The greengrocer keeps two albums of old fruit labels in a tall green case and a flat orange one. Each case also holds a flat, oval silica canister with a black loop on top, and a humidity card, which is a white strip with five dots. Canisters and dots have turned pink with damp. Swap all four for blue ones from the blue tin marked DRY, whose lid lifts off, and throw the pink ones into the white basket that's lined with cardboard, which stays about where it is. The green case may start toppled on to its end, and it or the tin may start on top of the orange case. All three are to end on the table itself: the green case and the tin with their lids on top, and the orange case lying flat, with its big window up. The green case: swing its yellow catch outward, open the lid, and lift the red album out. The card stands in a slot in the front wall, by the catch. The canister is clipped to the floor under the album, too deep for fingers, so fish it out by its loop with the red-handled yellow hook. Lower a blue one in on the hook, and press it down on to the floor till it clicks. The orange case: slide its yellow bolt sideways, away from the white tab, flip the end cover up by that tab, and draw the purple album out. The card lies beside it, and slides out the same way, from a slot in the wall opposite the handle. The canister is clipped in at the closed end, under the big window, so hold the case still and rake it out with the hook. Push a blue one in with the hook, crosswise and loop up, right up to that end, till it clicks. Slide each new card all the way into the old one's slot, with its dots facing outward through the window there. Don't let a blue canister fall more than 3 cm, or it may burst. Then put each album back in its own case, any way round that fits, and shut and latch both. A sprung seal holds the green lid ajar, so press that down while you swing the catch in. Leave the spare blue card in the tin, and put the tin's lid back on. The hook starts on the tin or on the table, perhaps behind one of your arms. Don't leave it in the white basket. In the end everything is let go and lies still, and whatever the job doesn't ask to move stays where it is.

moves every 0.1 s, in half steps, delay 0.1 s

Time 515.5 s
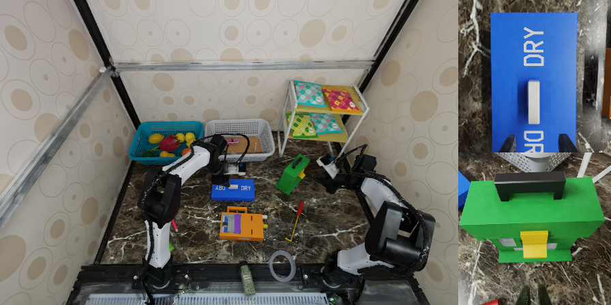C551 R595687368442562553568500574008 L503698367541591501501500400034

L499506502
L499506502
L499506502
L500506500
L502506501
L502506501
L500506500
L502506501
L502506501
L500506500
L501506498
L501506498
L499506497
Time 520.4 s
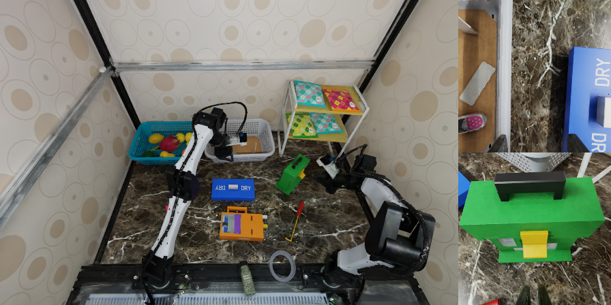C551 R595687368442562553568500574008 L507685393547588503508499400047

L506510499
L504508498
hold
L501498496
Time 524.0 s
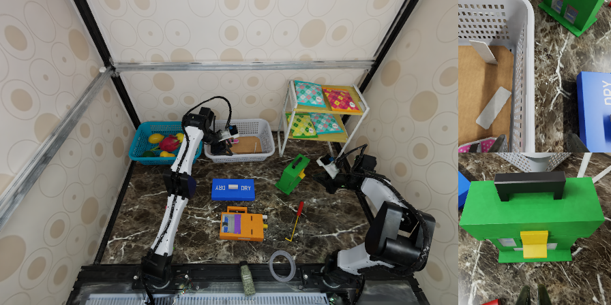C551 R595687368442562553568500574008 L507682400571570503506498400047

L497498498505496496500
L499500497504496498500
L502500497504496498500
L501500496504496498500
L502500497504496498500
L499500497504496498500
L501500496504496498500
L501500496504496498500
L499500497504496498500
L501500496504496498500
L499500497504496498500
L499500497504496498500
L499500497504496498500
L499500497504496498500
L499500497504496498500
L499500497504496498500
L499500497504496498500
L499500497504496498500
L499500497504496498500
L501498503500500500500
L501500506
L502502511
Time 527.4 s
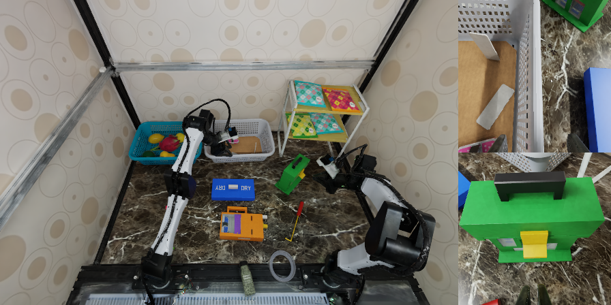C551 R595687368442562553568500574008 L506687402572570503506498400047

L497506493505496496500
L497506493505494496500
L498506496505494496500
L498504496505494496500
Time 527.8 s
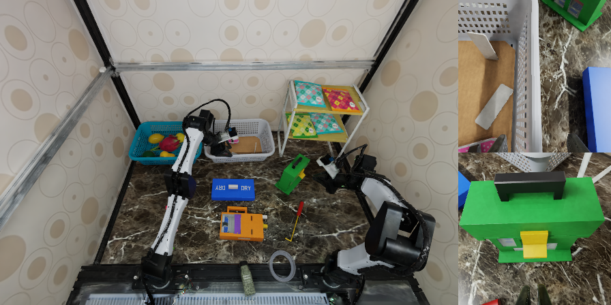C551 R595687368442562553568500574008 L506687402572570502506497400047

L498504496505494496500
L498504496505494496500
L498504496505494496500
L498502496505494496500
L498502496505494496500
L498502496507494497500
L498502496505494496500
L498502496505494496500
L498502496505494496500
L499502494505494496500
L501502496505494496500
L501502496505494496500
L501502496505494496500
L501502496505494496500
L501502496505494496500
L501502496505494496500
L501502496505494496500
L501502496505494496500
L501502496505494496500
L500500500500500500522
L500500500500500500522
L500500500500500500511
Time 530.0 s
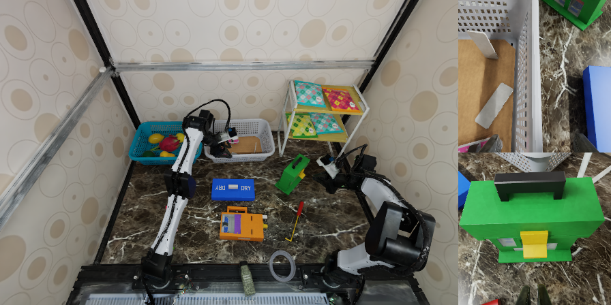C551 R595687368442562553568500574008 L506687402571570502506497400063

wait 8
L498500503
L494500508
L491504513
L489492516504498498500
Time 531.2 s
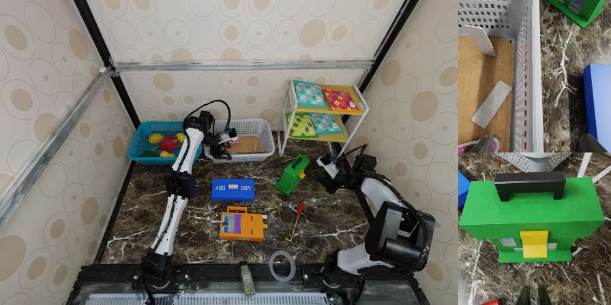C551 R595687368442562553568500574008 L505691402571571500506493400069

L487464518515498496500
L486450517519500494500
L484454509518500495500
L483460500516500494500
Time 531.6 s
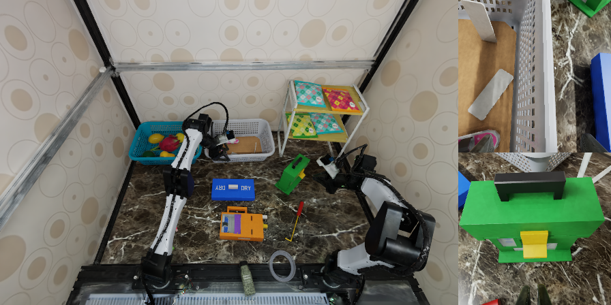C551 R595687368442562553568500574008 L503694405571571501508494400069

L484486489508500496500
L481522475
L483532471
L487524469
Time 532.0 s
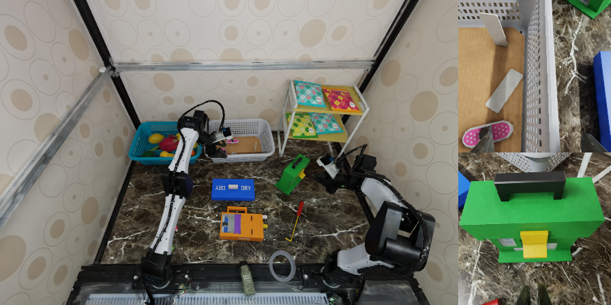C551 R595687368442562553568500574008 L499691405571570504507499400069

L492514470505496493500
L497508473507496493500
L500506478507494493500
L502506480508494491500
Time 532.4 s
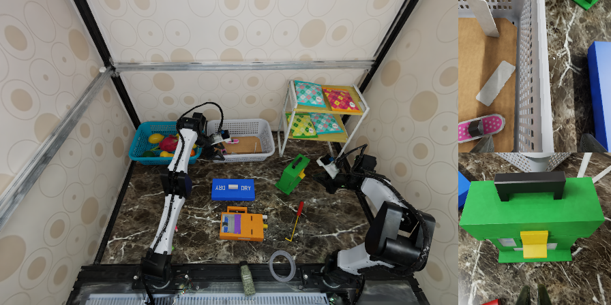C551 R595687368442562553568500574008 L497693403570571501505496400069

L503504482508492491500
L501504484508492491500
L502506487510490492500
L500506486509490494500
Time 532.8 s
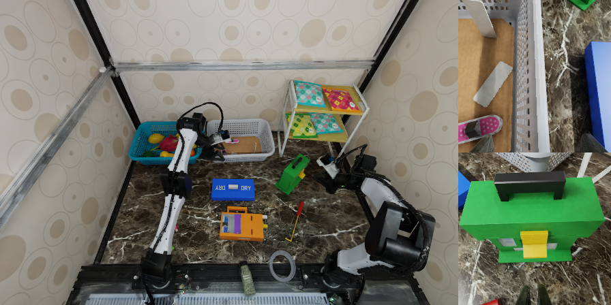C551 R595687368442562553568500574008 L498692403571571500504496400069

L499508487509490494500
L499508487511490495500
L498508489511490495500
L496508488509490497500
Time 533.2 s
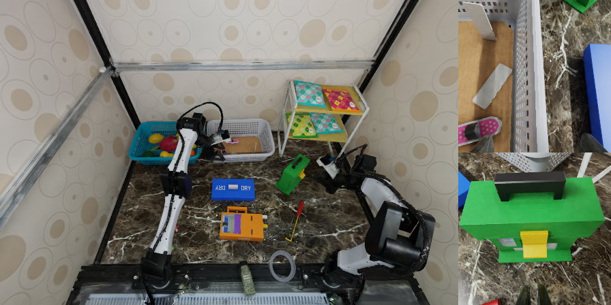C551 R595687368442562553568500574008 L498692402571570499504495400069

L496510488509490497500
L496510488509490497500
L496510488509490497500
L496510488509490497500
L496510488509490497500
L496510488509490497500
L496510488509490497500
L496510488509490497500
L496510488509490497500
L496510488509490497500
L496510488509490497500
L496510488509490497500
L496510488509490497500
L496510488509490497500
L496510488509490497500
L496510488509490497500
L501506498499498509493
L502510497499498516493
L501514496498496523488
L502514494500496529492
L502502497504496529488
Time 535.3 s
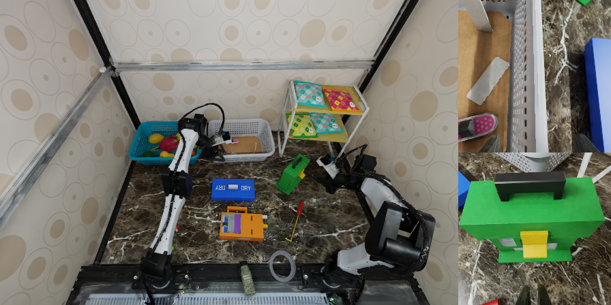C551 R595687368442562553568500574008 L498695402568574498505493400057

L499496497506494531492
L493482500510494531488
L491468503514494532492
L489462505516494523465
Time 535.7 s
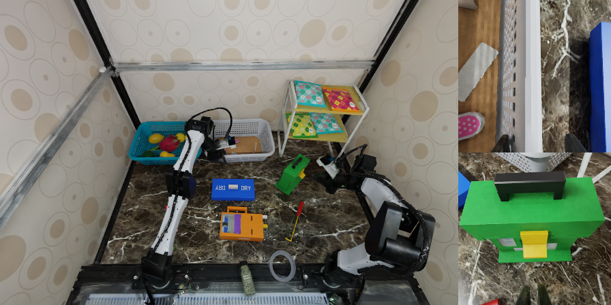C551 R595687368442562553568500574008 L500701400558582496507490401042

L489460502513496516469
L488462499508496510485
L488484489496496509490
L489490488494496508491
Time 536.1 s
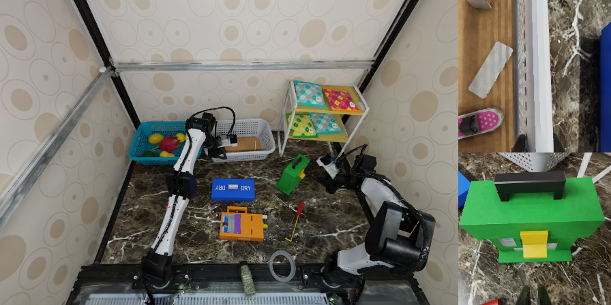C551 R595687368442562553568500574008 L500697403554584503507499400018

L489490485494496508491
L489492485494496508490
L491492484494498508490
L494494481494500508490
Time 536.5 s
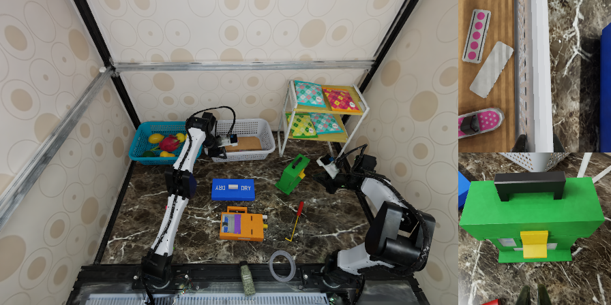C551 R595687368442562553568500574008 L499696403553585504507500400018

L497498476492502509490
L500502471490504508490
L503506468490506508490
L503508463488506506490
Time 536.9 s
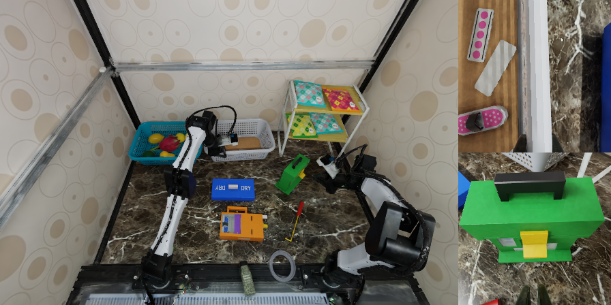C551 R595687368442562553568500574008 L499695403551586506507503400016

L503510463488506506490
L503510463487506505490
L506520463483506503495
L506538463477506501500
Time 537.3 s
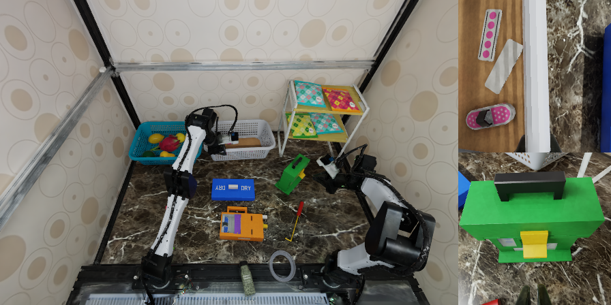C551 R595687368442562553568500574008 L499691403549587510507507401013

L506538463477506501500
L506538463477506501500
L506536463477506501505
L505534465479506502500
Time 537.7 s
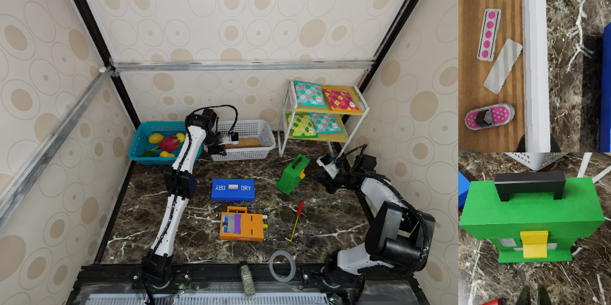C551 R595687368442562553568500574008 L499691403549587509507507400014

L506530467480506501500
L504522469483504500500
L505516472483502500500
L505512472486502500490
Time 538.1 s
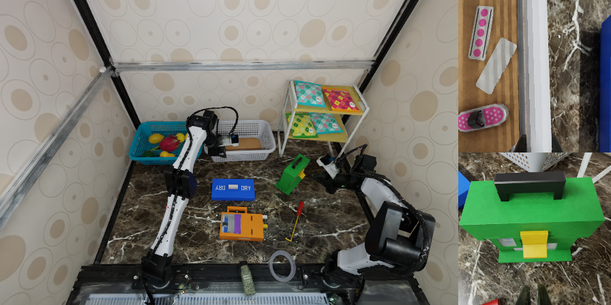C551 R595687368442562553568500574008 L499694402548587506504504400016

L505512472486500500490
L505510472486500500504
L503510471486500500500
L502508472484500501490
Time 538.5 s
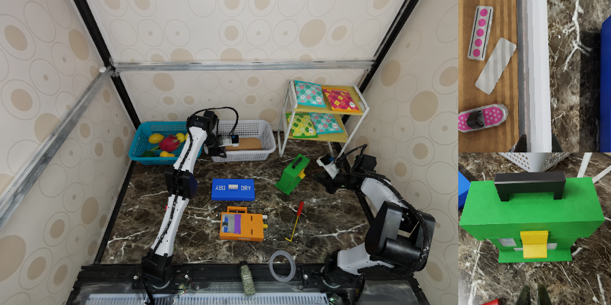C551 R595687368442562553568500574008 L499694402548587506504505400016

L500508471484500501490
L499508470484500501504
L498508472484500501500
L499508470484500501490
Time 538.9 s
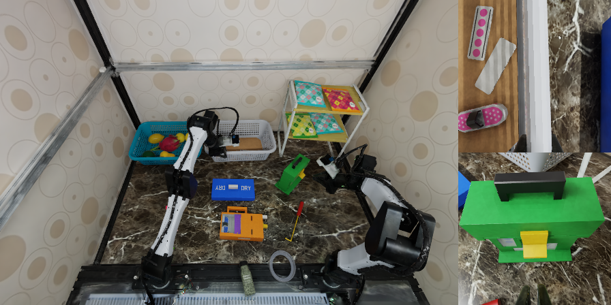C551 R595687368442562553568500574008 L500694402548587506504505400016

L501508467483500500490
L505508462482502502504
L508508457480502501500
L510508454479502502490
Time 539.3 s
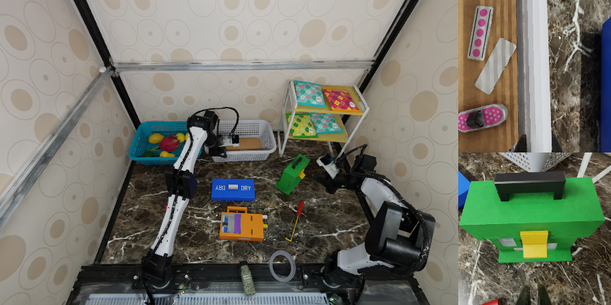C551 R595687368442562553568500574008 L500694402548587506504505400016

L511508449477504501490
L511508445476504503504
L508508447474502502514
L503508446474502502500
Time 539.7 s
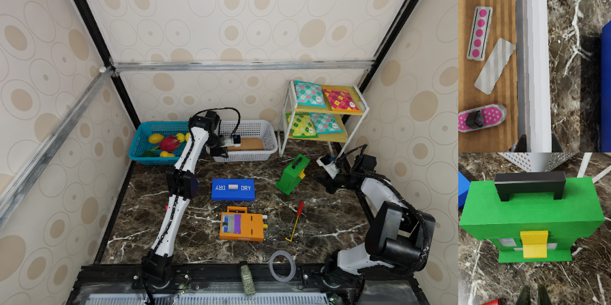C551 R595687368442562553568500574008 L502695401548588504503503400017

L498496460484502501495
L487480491499500502486
L479476502504498501492
L479476502504498501493
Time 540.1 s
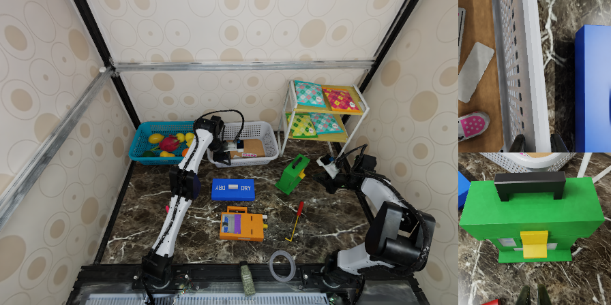C551 R595687368442562553568500574008 L505699395548588494502492400021

L480476501504498501494
L485476497503500502494
L489478495502500501514
L492480494
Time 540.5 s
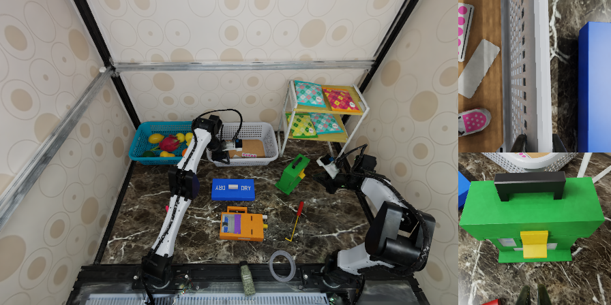C551 R595687368442562553568500574008 L503698396548588495503492400022

L493480495502500501495
L499480502506500499486
L498480503506500499492
L499482502
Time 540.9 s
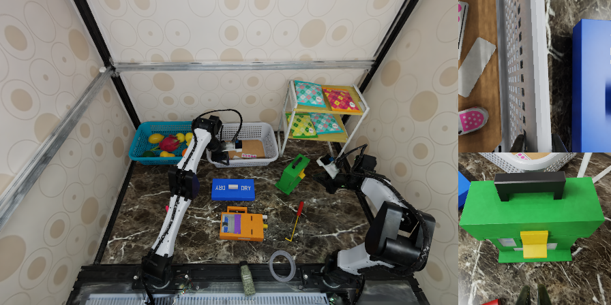C551 R595687368442562553568500574008 L503698394547588493502491400020

L499482502
L500484500
L499490502504500501506
L499500502502500501506
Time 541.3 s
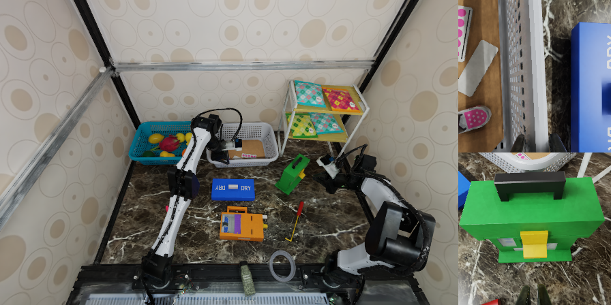C551 R595687368442562553568500574008 L503695394548588494502492400020

L499508502
L499510502
L499510502
L499510502
L499508502499500502519
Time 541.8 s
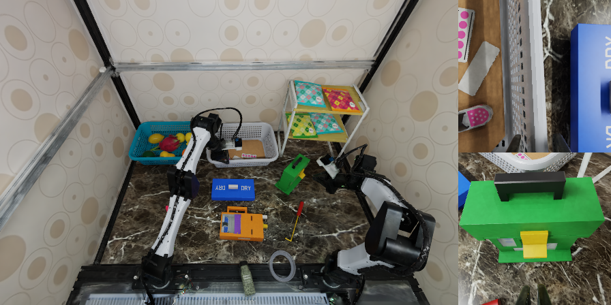C551 R595687368442562553568500574008 L502695394548588495502493400025

L501508503500500500519
L501508503500500500510
L501508503
L501508503
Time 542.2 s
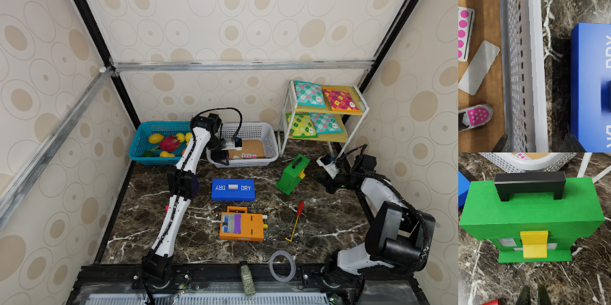C551 R595687368442562553568500574008 L502695394547588495502493400043

L501508503
L502508501
L502508501
L501506503
L501506503
L501508503
L502506501
L501506503
L501506503
L501506503
L502506501
L502506501
L501504503
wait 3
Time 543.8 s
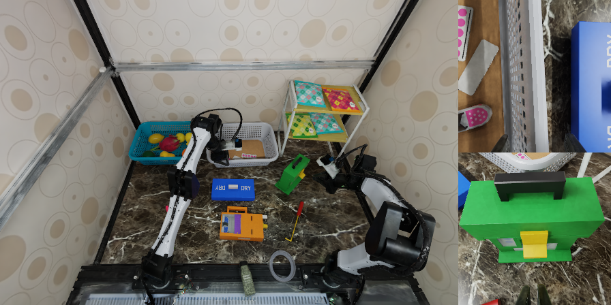C551 R595687368442562553568500574008 L502696394547588494502493400043

hold
L501476503506500499500
L502454501509500497500
L502434501515500496500
L501408503522500493500
L487388508527496492500
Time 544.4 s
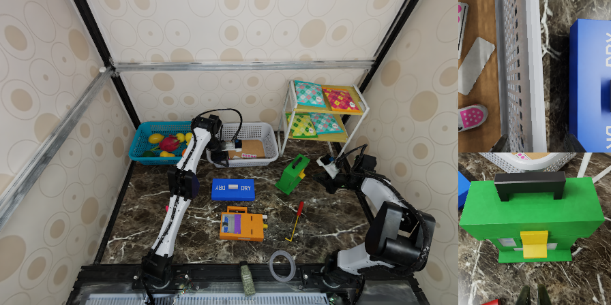C551 R595687368442562553568500574008 L502696394547588493502491400043

L474380513530494492500
L464384514527492492500
L454390517527488492500
L462412513522490493500
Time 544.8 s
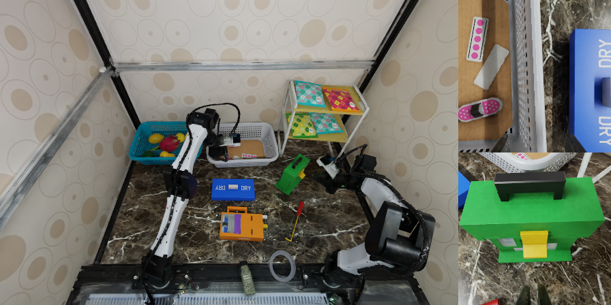C551 R595687368442562553568500574008 L500686395549587501504499400043

L479430505518494495500
L494444501515498496500
L498448499514500497500
L498448499514500497500
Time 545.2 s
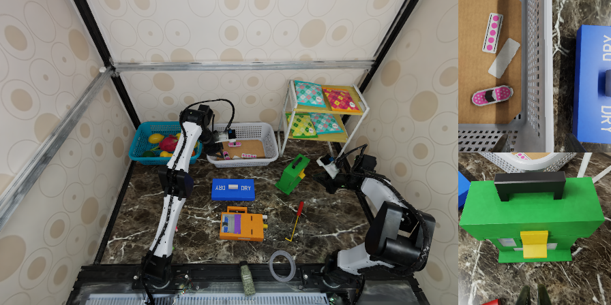C551 R595687368442562553568500574008 L496682397549587505507502400043

L498448499514500497500
L500452500512500496500
L500466500509500497500
L502486501
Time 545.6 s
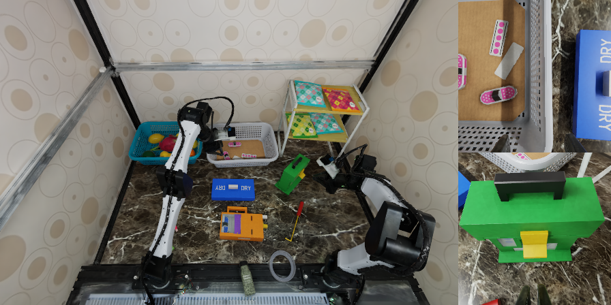C551 R595687368442562553568500574008 L496676396550586509507507400043

L502506504
L502512504
L502510504
L502510504
L502510504
L502510504
L502510504
L502510504
L501510506
L502510504
L502510504
L502508504
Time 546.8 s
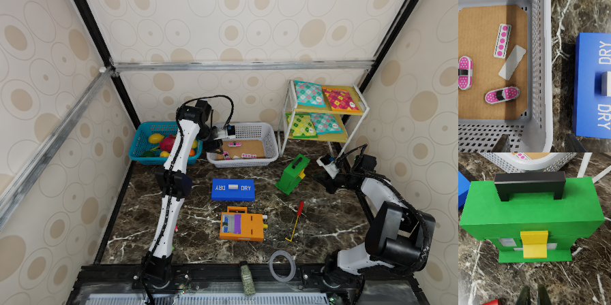C551 R595687368442562553568500574008 L496675396551586510507508401043

L502506504
L502502504
hold
L501498503
